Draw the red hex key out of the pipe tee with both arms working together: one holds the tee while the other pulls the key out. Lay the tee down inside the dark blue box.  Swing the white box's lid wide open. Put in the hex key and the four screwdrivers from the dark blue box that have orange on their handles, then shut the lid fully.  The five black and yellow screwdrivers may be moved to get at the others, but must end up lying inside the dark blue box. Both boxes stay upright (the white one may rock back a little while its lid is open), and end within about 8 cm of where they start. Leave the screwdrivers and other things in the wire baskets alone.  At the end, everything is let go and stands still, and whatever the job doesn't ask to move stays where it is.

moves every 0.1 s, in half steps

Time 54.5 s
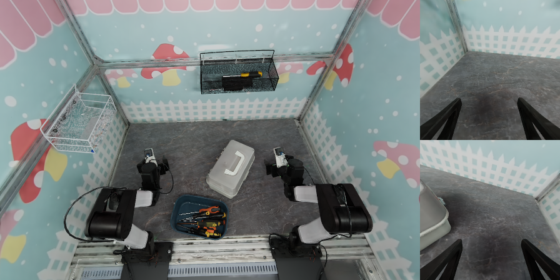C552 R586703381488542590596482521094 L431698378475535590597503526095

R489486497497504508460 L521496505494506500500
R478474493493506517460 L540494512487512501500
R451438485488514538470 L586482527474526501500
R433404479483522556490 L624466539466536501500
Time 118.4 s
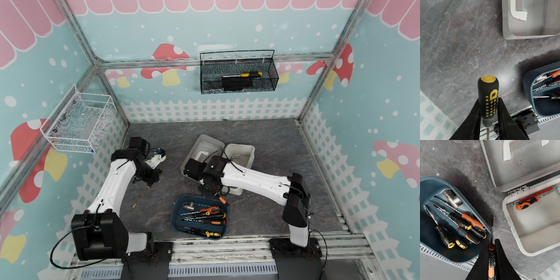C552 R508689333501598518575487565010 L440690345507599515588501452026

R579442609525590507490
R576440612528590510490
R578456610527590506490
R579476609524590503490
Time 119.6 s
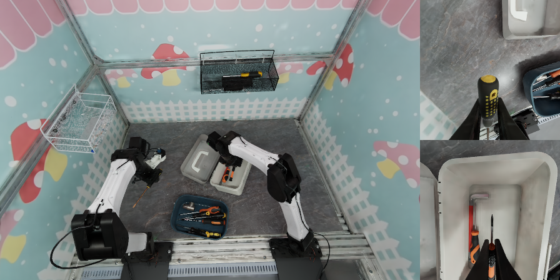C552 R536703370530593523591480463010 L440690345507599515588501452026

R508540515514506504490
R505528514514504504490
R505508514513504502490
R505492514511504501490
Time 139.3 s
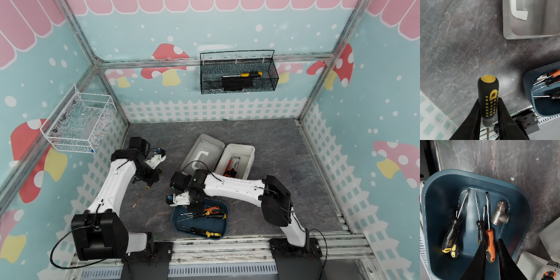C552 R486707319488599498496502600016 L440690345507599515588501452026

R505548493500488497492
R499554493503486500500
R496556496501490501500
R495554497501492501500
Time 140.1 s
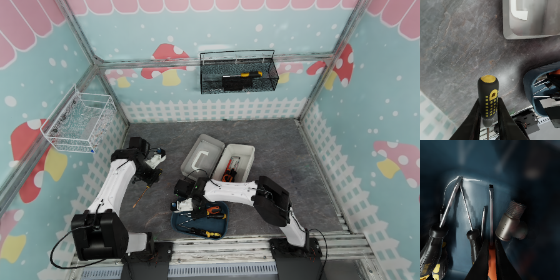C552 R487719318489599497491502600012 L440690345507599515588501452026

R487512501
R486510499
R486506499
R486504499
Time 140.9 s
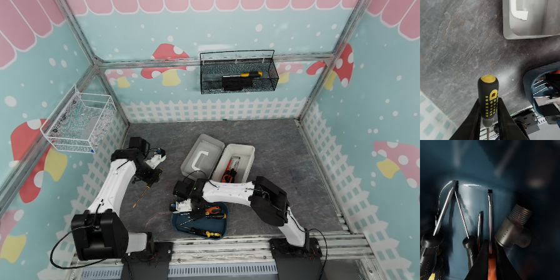C552 R486721319488599498491501600012 L440690345507599515588501452026

R500510500
R501510499
R501510499
R501510499
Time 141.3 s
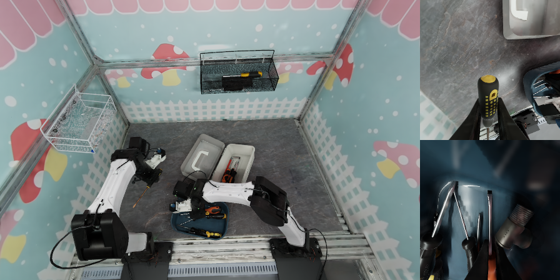C552 R486722319488599498491501600012 L440690345507599515588501452026

R501508499
R503506497
R504504496
R504504496
R506504497
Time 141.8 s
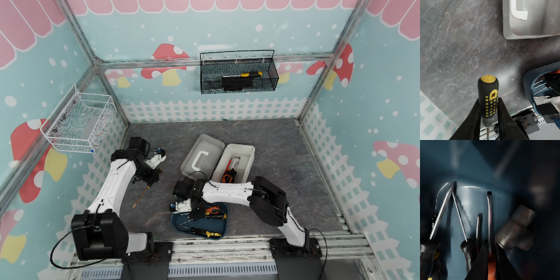C552 R485722319488599498490501600012 L440690345507599515588501452026

R506504497
R506502497
R503500497
hold
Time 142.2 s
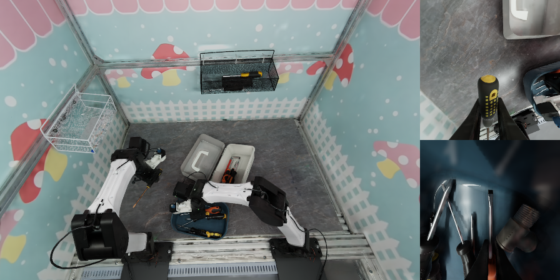C552 R486723319489599498490501599012 L440690345507599515588501452026

hold
hold
hold
hold
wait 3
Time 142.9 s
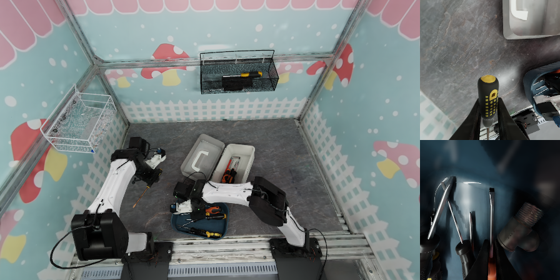C552 R486723318490599498490501599012 L440690345507599515588501452026

R496496501
R496496501
R497496503
R497498503500500503489
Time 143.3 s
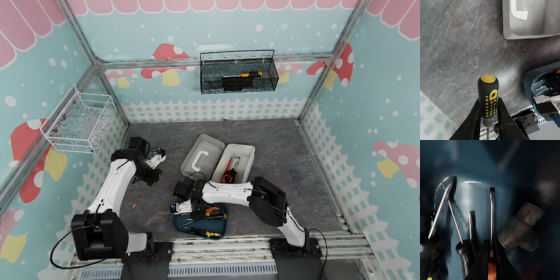C552 R486723318490599498490501599008 L440690345507599515588501452026

R496498501500500503489
R494498503
R494498503
R494498503
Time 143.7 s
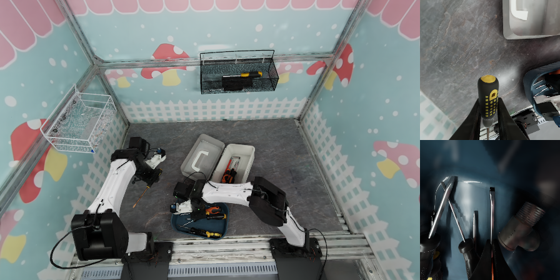C552 R487723318490599498490501599004 L440690345507599515588501452026

R495480497
R495464494
R495434491
R492408488
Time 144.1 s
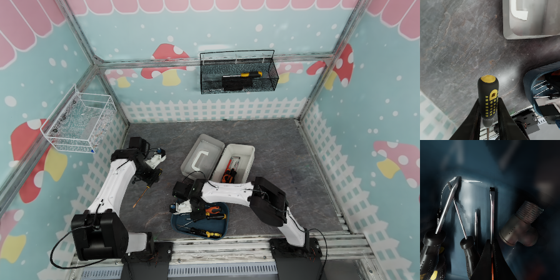C552 R486720317491600497489502599004 L440690345507599515588501452026

R495378491
R500356494
R507368496
R513392496
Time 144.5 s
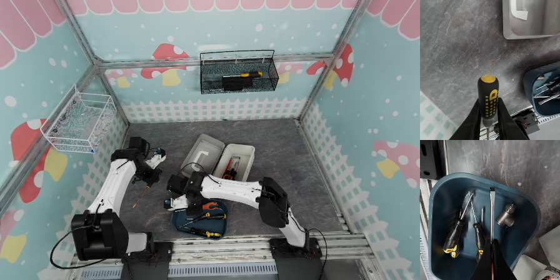C552 R484704317489599497488501599004 L440690345507599515588501452026

R519434494
R517460495
R510470496
R503470500
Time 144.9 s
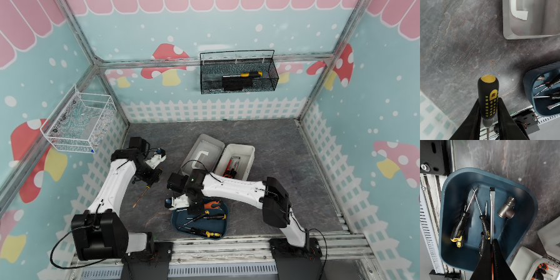C552 R486701316492600496488503599004 L440690345507599515588501452026

R499470501503502506496
R496470501502502509496
R496470501502502509496
R497476503503502506496
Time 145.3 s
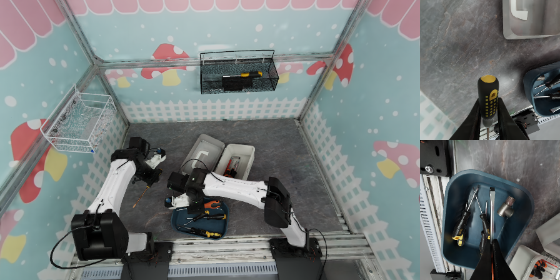C552 R486700316491600497489502599004 L440690345507599515588501452026

R497484503
R499496501
hold
R503504500
R503504500
R503504500
R501504499
R501504499
R500504500
R501504501
R501504501
R501504501
R501504501
R501504501
R500504500
R501504501
R501504501
R501480501501502504496
R503458503502502509496
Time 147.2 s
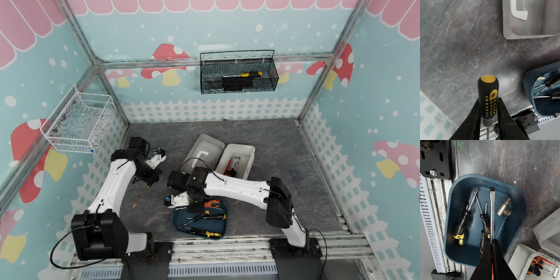C552 R486697317489599497489501599004 L440690345507599515588501452026

R508412509505508514496
R513368515509514522496
R531360537511538525496
R552376555511558525496
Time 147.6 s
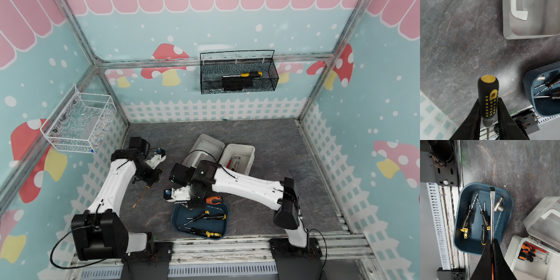C552 R487681318480598502498497600004 L440690345507599515588501452026

R577422576508578517496 L518500490499510501490
R583462587505588512496 L535500476497518503490
R581490591504594507496 L574502450497540505490
R573498590505596509496 L605502422494556508490
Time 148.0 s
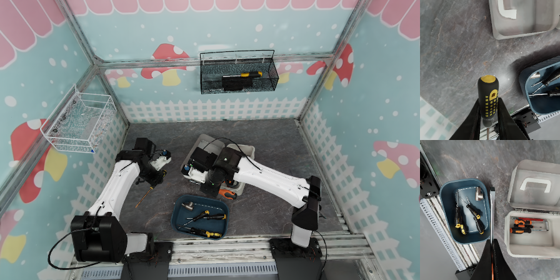C552 R502675330480597513539495592004 L448690342507599514581502441026

R569494592508596512496 L620502406492566509490
R571488595509598513496 L617502406492566512490
R573484596511598515496 L610504407492564512490
R575484596511598515496 L606506408492560515490
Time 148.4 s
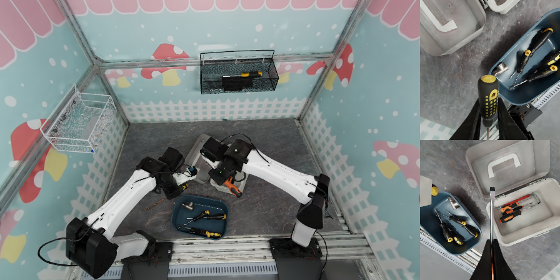C552 R515675342487596523577495564004 L470690327508599509550503413026

R576488593512598513496 L607506410492560515490
R577488592511598512496 L610504413492560515490
R581492591512598511496 L615504418495560515490
R581494591511598509496 L618502421498560513490
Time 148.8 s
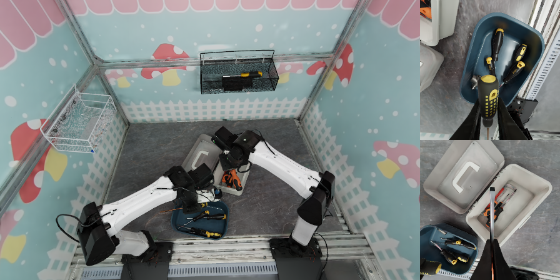C552 R528674355496595530598497521004 L489691312504600502513502401026

R580504592508596506496 L597512434498550510490
R578516594504596502496 L577520448498540510490
R569548580495584494496 L544548471498524507490
R559570566486572488496 L529570487501514504490
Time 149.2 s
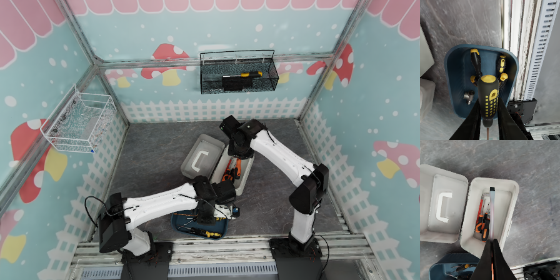C552 R539677367509595529597498476004 L501695304500600500492500400026

R543602539478548482496 L514592495503508500490
R530622521473532479496 L509608498
R525630507478518482496 L510596502
R527634500485510486496 L517576504504504496490
